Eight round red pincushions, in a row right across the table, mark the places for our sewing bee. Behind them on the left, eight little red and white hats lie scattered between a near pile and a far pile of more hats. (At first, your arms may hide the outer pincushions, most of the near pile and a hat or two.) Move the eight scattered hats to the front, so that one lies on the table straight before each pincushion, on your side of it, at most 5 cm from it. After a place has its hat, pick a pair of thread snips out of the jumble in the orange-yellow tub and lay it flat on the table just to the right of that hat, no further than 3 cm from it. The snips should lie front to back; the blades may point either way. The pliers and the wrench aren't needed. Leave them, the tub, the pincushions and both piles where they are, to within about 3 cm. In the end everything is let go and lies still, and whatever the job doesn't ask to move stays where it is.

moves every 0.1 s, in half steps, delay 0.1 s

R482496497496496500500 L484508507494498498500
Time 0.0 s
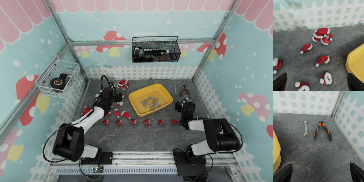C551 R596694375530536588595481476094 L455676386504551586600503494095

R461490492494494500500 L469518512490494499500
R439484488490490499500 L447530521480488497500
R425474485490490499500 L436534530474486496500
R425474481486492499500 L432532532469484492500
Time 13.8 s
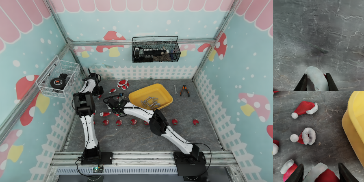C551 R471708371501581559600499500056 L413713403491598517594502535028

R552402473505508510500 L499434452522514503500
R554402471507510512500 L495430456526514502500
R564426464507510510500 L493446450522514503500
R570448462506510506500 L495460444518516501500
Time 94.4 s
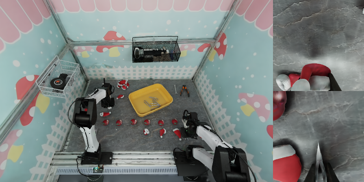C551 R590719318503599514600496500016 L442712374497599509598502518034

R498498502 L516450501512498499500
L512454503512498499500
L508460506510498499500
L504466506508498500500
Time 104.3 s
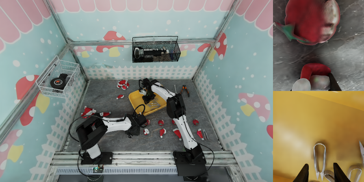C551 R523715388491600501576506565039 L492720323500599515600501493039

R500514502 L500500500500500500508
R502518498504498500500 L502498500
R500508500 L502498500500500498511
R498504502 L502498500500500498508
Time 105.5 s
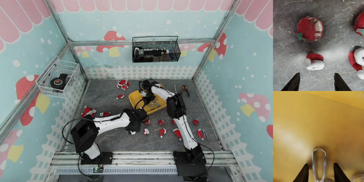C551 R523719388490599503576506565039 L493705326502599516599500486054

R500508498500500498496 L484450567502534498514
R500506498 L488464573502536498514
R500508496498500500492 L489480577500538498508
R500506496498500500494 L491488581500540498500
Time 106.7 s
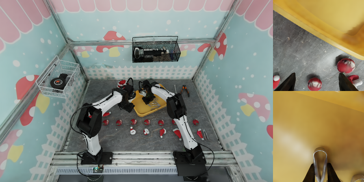C551 R523719388490599505576505565018 L480699363510599514582500443068

R504506498498500498495 L469506578508546492500
R504508498498500498495 L471506582507546490500
R504496496498500498506 L471506582507544490500
R504484496 L471506580507544490500
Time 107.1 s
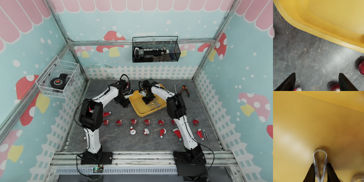C551 R523719388490599505575505565018 L472701375514598514570500429068

R504462496 L471506578506542492500
R504442496498502498500 L473508576506542492500
R500430502504516500500 L473508576504540492500
R500426504508530500500 L470508572504538492500
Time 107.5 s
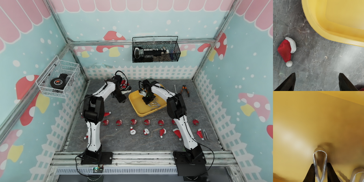C551 R523715387490600502576506565018 L465703391518597514555502416068

R502430500510542499500 L472508570502536492500
R502420504514548499500 L474508566500534492500
R503420510518538501500 L484506541500526492500
R507418510520542501500 L490506527498520492500
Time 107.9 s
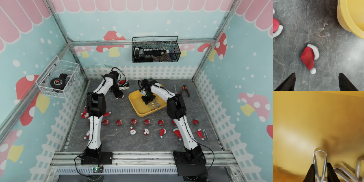C551 R521712384492600502586506551018 L460705404520597514542504409068

R508422508520546499500 L493504516496518492500
R508424508520552499500 L499500518497512490500
R506420508522554499500 L498502508498508492500
R508422504520552499500 L500504494496504492500
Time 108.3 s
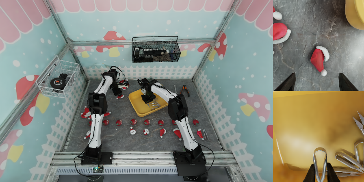C551 R521708382494600505593504536018 L459705407521597512537504407068

R510424505520548499500 L504500498498502492500
R510430505520542499500 L504500502500502492500
R512440507518532499500 L504500502500502492500
R512442507518528499500 L504500504500500492500
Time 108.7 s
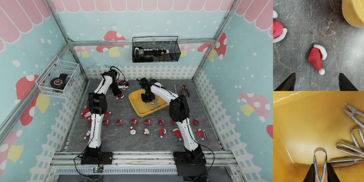C551 R521703380496600509599502515018 L459705406522597510535501406068

R512442507518526499500
R512438507518526499500
R510436507518524499500
R511440509518518499500
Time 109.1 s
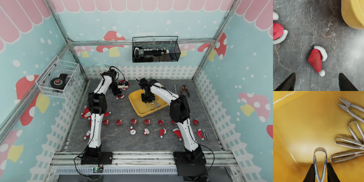C551 R521702378498600510600501507018 L459705406525596510536500407068

R511444513518514499500
R511448515518510501500
R513450517516508501500
R511450517516506501500
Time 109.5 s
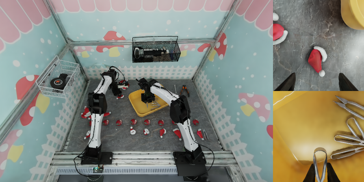C551 R521701378499599510600501503018 L459705406525596510536500407068

R509450519518506501500
R509454517516504501500
R507468516512504501500
R505488510
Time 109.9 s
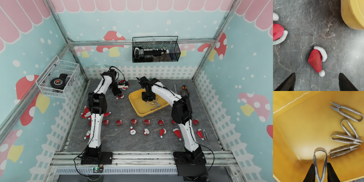C551 R522694379499599517600501501018 L459705406525596510536500407068

R502504506
R498508504
R498508502
R498508502
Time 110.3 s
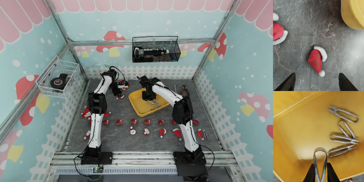C551 R522693379499598517600501500018 L459705406525596510536500407068

R498508502
R498508502
R498508500
R498508500
R498508500
R498508500
R498508500
R498506500
hold
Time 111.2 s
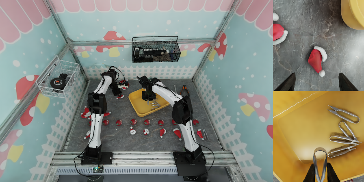C551 R522694379499599517600501500018 L459705406525596510536500407068

hold
hold
hold
hold
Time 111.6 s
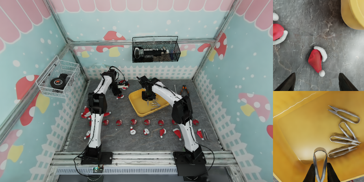C551 R522694380499598517600501500018 L459705406525596510536500407068

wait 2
R511496481 L500516500
R522492467498500498500 L500530500
R539486444496500498500 L502546500
R546462433 L502554500
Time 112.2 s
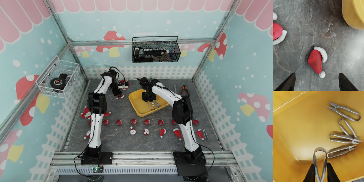C551 R524698375502599513600498500018 L459709405525596509536499407068

R550450429502500506500 L504548506
R548452431504500508500 L505544510
R546476431502498506500 L507538512
R548498431498498504500 L507538510
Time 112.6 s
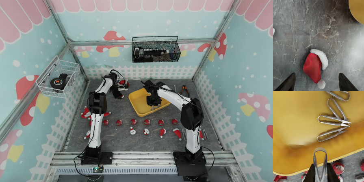C551 R532693364501599512600499500018 L459715406525596509536500407068

R550510431 L506536508
R548512433498500504500 L506534504
R548510433 L506528502
R546510435500498506500 L508524498
